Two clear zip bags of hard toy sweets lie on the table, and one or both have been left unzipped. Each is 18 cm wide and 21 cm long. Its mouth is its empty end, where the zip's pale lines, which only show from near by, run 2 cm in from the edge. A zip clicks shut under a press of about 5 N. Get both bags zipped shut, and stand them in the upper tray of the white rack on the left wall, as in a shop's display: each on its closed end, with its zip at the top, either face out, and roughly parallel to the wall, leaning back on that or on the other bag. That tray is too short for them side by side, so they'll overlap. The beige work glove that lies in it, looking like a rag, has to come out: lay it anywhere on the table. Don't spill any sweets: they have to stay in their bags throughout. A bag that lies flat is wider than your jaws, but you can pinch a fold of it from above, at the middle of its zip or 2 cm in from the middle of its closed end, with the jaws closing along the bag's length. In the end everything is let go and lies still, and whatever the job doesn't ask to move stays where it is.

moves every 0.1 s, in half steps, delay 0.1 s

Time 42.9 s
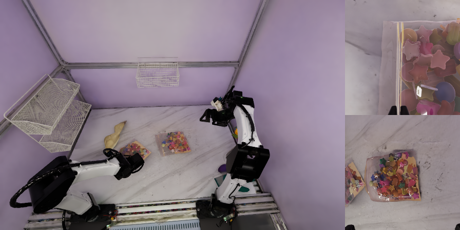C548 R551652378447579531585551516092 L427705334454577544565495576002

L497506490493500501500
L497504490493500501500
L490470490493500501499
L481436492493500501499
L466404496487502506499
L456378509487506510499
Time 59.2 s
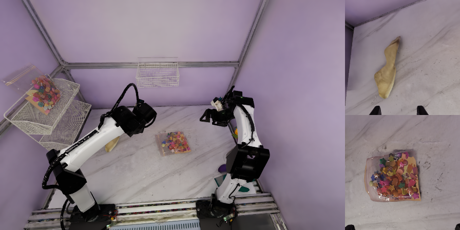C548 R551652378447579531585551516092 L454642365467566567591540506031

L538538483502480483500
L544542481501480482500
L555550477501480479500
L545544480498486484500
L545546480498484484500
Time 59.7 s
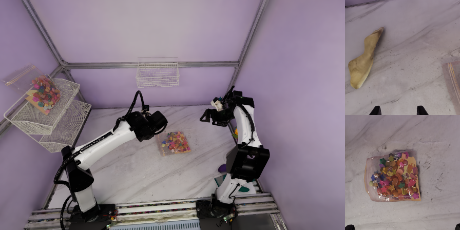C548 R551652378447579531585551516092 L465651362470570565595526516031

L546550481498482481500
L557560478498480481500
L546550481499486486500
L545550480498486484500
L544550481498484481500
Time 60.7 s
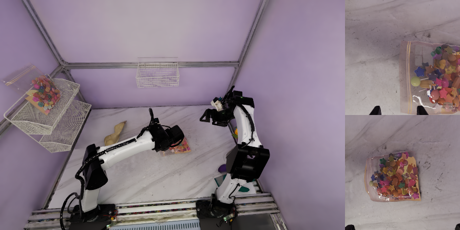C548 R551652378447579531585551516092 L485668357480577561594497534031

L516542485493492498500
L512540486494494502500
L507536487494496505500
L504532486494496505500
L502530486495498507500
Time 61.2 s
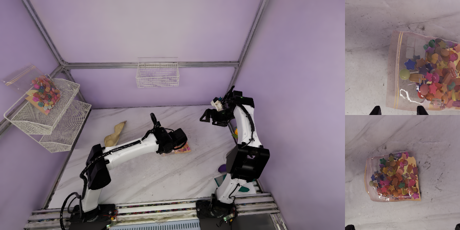C548 R551652378447579531585551516092 L490672356483578560592491538031

L500530487495498507500
L502530486495498507500
L497528487495500509500
L493526488494500512500
L489524489493502513500
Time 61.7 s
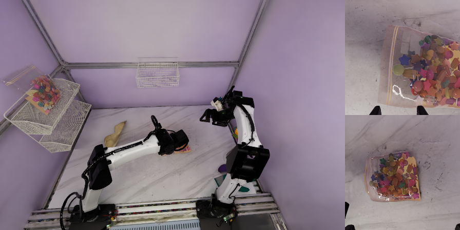C548 R551652378447579531585551516092 L492674355485579560591486540031

L487522490494502515500
L485520491494502515500
L485520491494502515500
L485518491494502515500
L487510493496502511500
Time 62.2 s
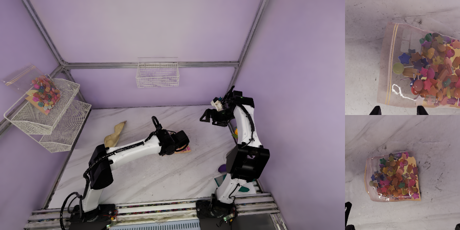C548 R551652378447579531585551516092 L492676355484579558591489540031

L488502494499502508500
L493498498
L494496499
L497494500
L497494502
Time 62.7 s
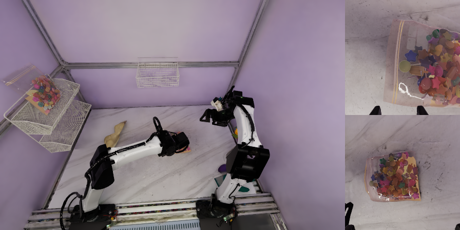C548 R551652378447579531585551516092 L491677354481580557591493540031

L498494504
L500494503
L500494503
L501496502
L501496502
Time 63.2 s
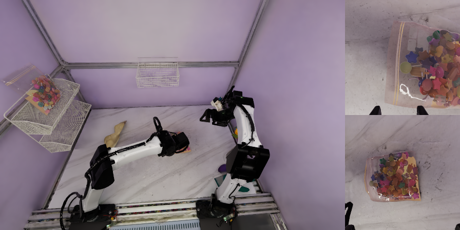C548 R551652378447579531585551516092 L491677354481579558592493540031

L500496500
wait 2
L501496502
L501496502
L493516521
L485538540
L484552554
L484560564
L495560558502502493500
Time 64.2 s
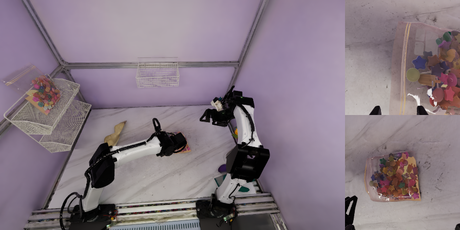C548 R551652378447579531585551516092 L486684359478579557591496540031

L505554542501504492500
L514552527499504493500
L516554518499504493500
L514558512496504495500
L511556507
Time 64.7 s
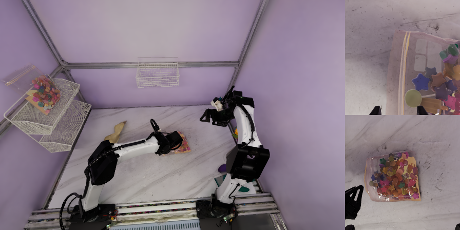C548 R551652378447579531585551516092 L485691364481578559592493539031

L511552507
L508548507
L507548505
L507548505
L507548505
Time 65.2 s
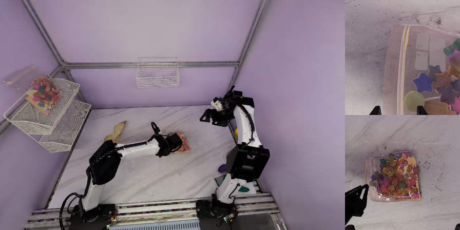C548 R551652378447579531585551516092 L486695364481578560592493538031

L505548503
L504550505
L504548502494500499500
L507542502
L507538502
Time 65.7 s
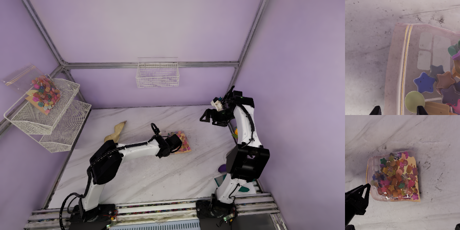C548 R551652378447579531585551516092 L485697364481578560592493538031

L508536504493500498500
L508536504494500499500
L507532502
L507520499495500497500
L503518498493500498500
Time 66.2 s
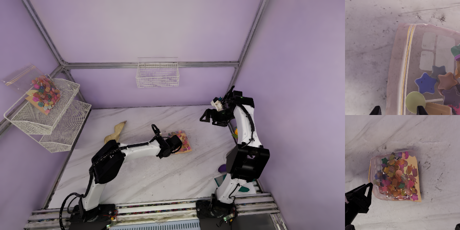C548 R551652378447579531585551516092 L486699365481577560592492538031

L502518496494500499500
L501518494493500501500
L501518494493500501500
L498516494493500501500
L498516494493500501500
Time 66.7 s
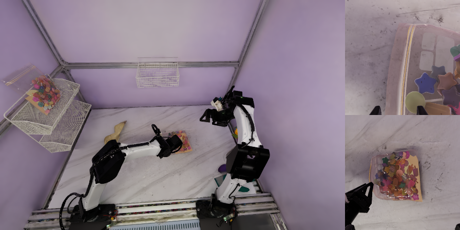C548 R551652378447579531585551516092 L487700366482577561592492539031

L497516492493500501500
L497516492493500501500
L497516492493500501500
L497516492493500501500
L497516492493500501470
L497516492493500501470
L495514491494500502489
L492510493
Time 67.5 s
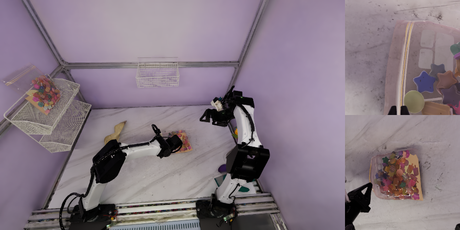C548 R551652378447579531585551516092 L487700366483578560592491538002

L492508493
L492508493495500504500
L484476487
L478442485
L464408480494504505499
L449376477492508509499
L430346482492516516499
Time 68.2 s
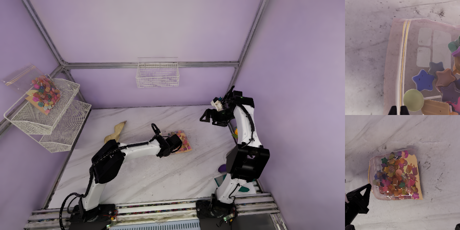C548 R551652378447579531585551516092 L485698363482582555593495538002

L445360492499514511500
L446344502503520510499
L452338510506524508499
L467352513512520503499
L464346516516520500500
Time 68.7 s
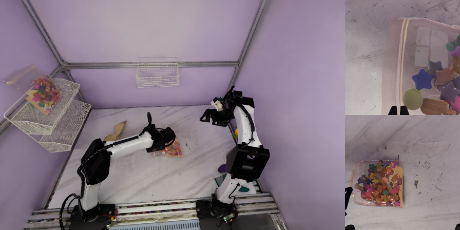C548 R551652378447579531585551516092 L473686360475587543596515525002

L474356515520516497499
L478360517521514494499
L488374520525508490500
L496386521527506489500
L501398520527502486500
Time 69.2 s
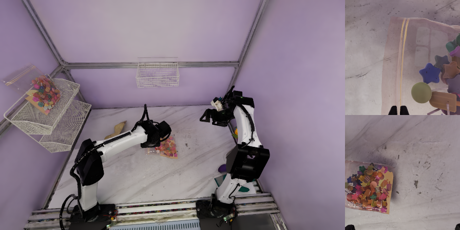C548 R551652378447579531585551516092 L468679359474588541596521516001

L503400520529500485500
L506402523530500484500
L507402525532498482500
L504408525530498484500
L501424520527498486500
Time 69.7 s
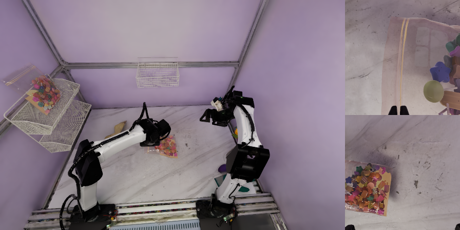C548 R551652378447579531585551516092 L469673360477587545597517516001

L501450514519498492500
L502480509510498497500
L504500505
L504510502
L504510502
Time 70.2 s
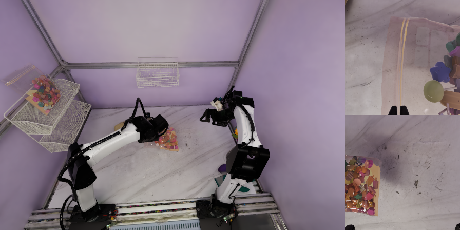C548 R551652378447579531585551516092 L468666362480583552598512518001

L503510500
L503510500
L503510500
L502510499
L502510499
L502510499
L500508500
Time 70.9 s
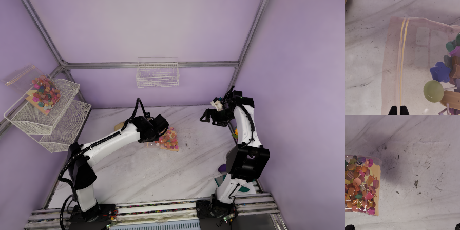C548 R551652378447579531585551516092 L468666362480583552598512519001

L500506500
hold
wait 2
L482472519506512511500
L465442540513522520500
L448412557519530531500
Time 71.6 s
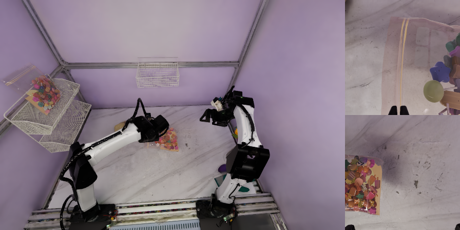C548 R551652378447579531585551516092 L468666363479583552598515515001

L437386568526532533500
L432364569531532536500
L429354561533532538500
L425348554532530544500
L422348549530528545500
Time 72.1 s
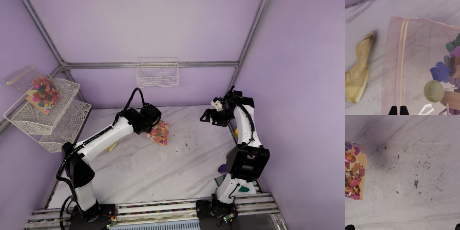C548 R551652378447579531585551516092 L456651376473571565593536500001

L418348542528524549500
L415350534528520552500
L411350527527514553500
L408350519525512554500
L405348512524506553500
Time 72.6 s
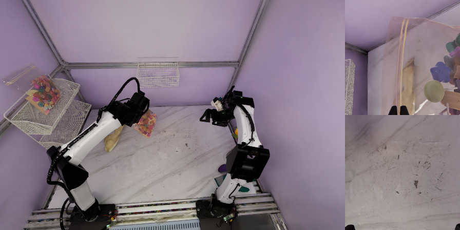C548 R551652378447579531585551516092 L442633384463554575578563494001

L404346504522502554500
L429374497520500538500
L429372490520496538500
L422368485519494541500
L404352479519488546500
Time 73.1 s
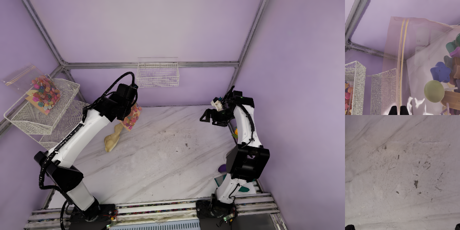C548 R551652378447579531585551516092 L429617386452538579557582495001

L420372476519488534500
L417362469520486535500
L415360457517482538499
L402352450513478543500
L418376455515480532500
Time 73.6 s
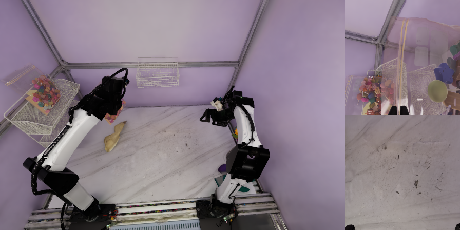C548 R551652378447579531585551516092 L415601384439522576535594501002

L417374440514476530500
L415370432510472533500
L404366418507466535500
L422390427507472525499
L420388415506468523500
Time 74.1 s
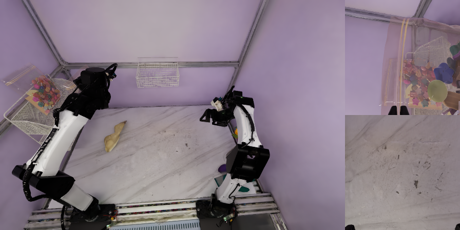C548 R551652378447579531585551516092 L400584377424507565514599506002

L418412432505476516500
L407430446505480509500
L404444456504486505499
L410454469506496501499
L418468483503504498499
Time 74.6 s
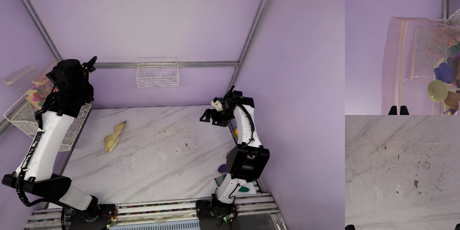C548 R551652378447579531585551516092 L382574369413501550507599509002

L419480495500508497499
L423498500501512489499
L429516510502512483500
L452526520501516482500
L469538525501516479500
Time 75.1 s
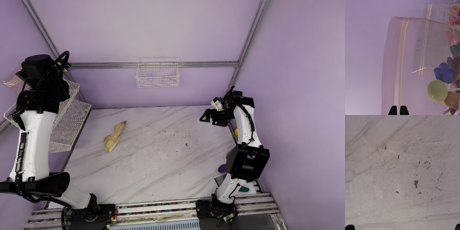C548 R551652378447579531585551516092 L364575366411507546513599510002

L477540523501516476500
L480534516506514475500
L481524508508510478500
L490512503509510485500
L492504503508510491499
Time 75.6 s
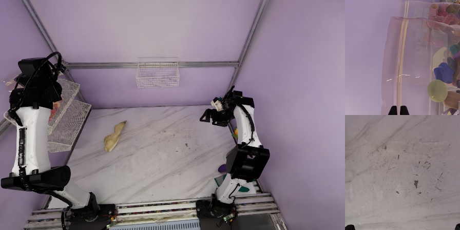C548 R551652378447579531585551516092 L358584368415520549527596508002

L492500503508508494500
L491500502508508497500
L490502500506506498500
L490498497509506498499
L490498497506508498500
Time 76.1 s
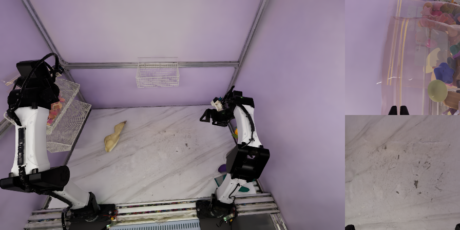C548 R551652378447579531585551516092 L356586369416522550530595510002

L492498499504508499500
L496496498503506500500
L500496500501506502500
L502496499501506502500
L502494499501506502500
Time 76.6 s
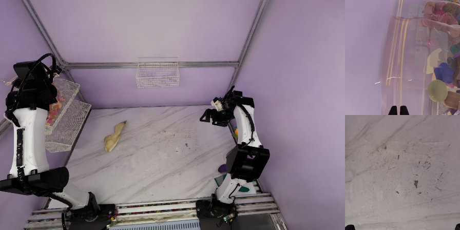C548 R551652378447579531585551516092 L355586369416521550531594511001

L503494498498506501500
L503494498498506501500
L504494499
L503494498
L503494498
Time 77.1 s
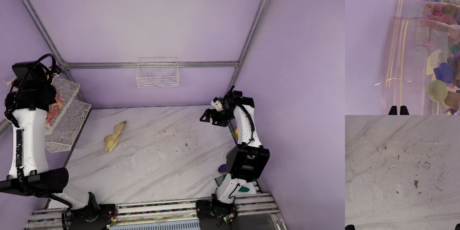C548 R551652378447579531585551516092 L355586369417522552531594510002

L502496496
L500496497
L500496497
L500496497
L498500497
L498504497
L499504498503498500540
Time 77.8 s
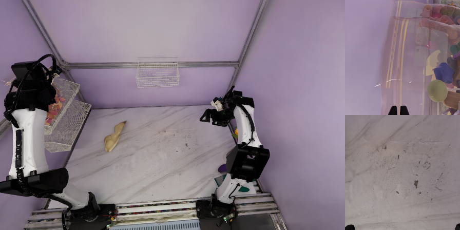C548 R551652378447579531585551516092 L355586369418522553531595509002

L497504500503498500540
L497504505500498500527
L495516509
L494522515493498498500
L494524515493498498500
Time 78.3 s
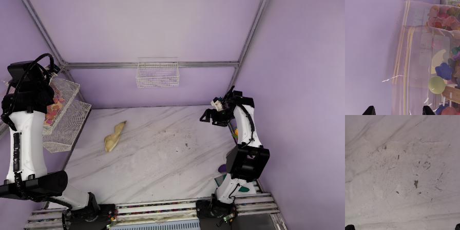C548 R551652378447579531585551516092 L355584367418519554530594513042

L493522513493498498500
L494522512493498498500
L496520514493500498500
L498516507
L500510503
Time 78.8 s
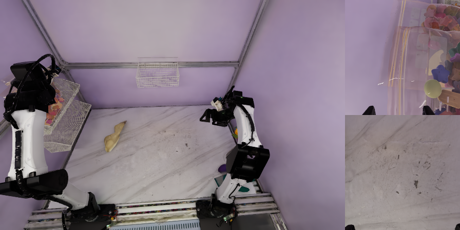C548 R551652378447579531585551516092 L355586369417520553530595511042

L502504499
hold
hold
hold
hold
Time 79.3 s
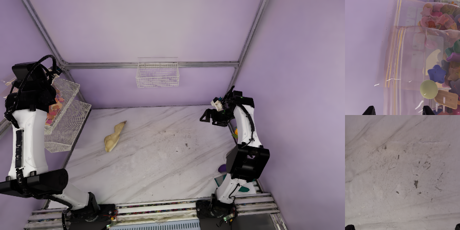C548 R551652378447579531585551516092 L354587369417521552531595510042

hold
hold
hold
L502496499
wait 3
L530492499
L560488501
L564486500
L570496495500498503505
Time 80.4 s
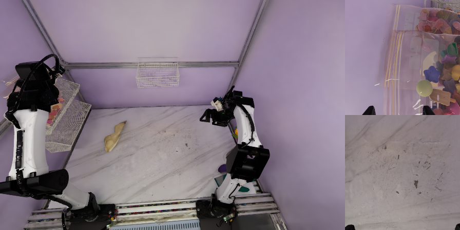C548 R551652378447579531585551516092 L362584370420520556531594511042

L567514491495496504505
L551522487492496503500
L553530473491502505516
L551532457492506509516
L544528455495508509508
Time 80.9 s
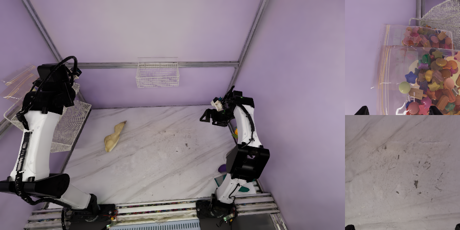C548 R551652378447579531585551516092 L375590369422523558530595504062

L552522459499512511515
L548516467501512512515
L549524474499512511508
L532512485499508508500
L524508486501504507516
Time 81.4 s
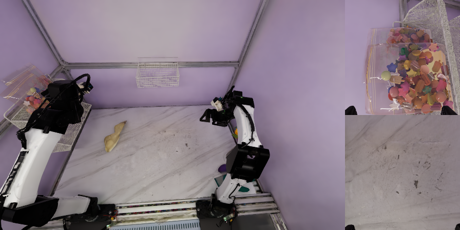C548 R551652378447579531585551516092 L386596362428521566526597498076

L522508485501504507516
L523514484499504508508
L520510484499504508500
L514506486501502507500
L511506489499502506500
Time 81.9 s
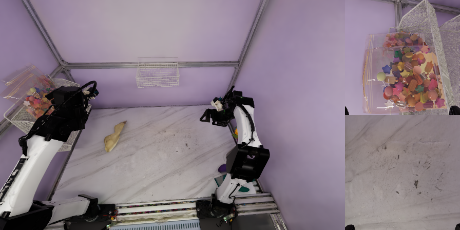C548 R551652378447579531585551516092 L390599360431520569524597496092

L511506489499500506500
L513508490498502507500
L513510490498502507500
L508506491499500506500
L502500493
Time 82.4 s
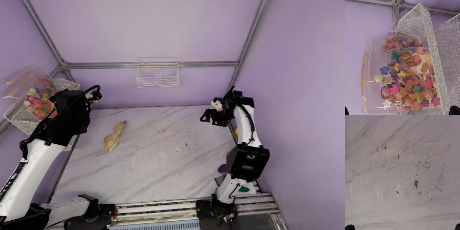C548 R551652378447579531585551516092 L393601359433520571522597494092

L499498496
L498500494
L498500494
L498500494
L499498496
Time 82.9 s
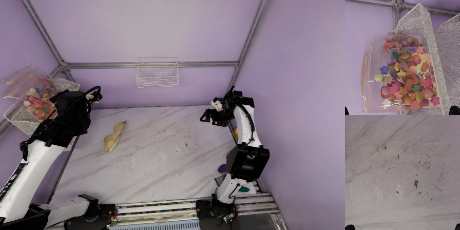C548 R551652378447579531585551516092 L393601358432519571521598494092

hold
hold
hold
hold
hold
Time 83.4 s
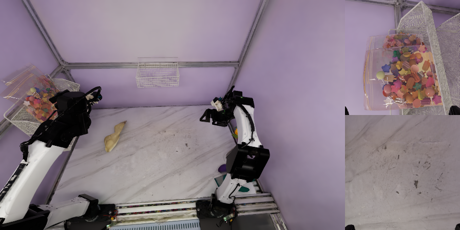C548 R551652378447579531585551516092 L393600358431518570520598495092

hold
hold
hold
hold
hold
